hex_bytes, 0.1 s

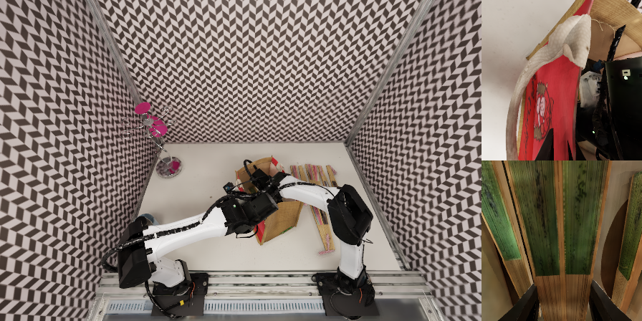R 103 822 401, -6 99 12, 92 0 40, 48. L 25 679 351, 10 71 69, 74 -52 42, 12. Camera 872, -1 77 64, 100 1 0

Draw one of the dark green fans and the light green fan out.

7F980080B800800800F48800800800800800800FFF
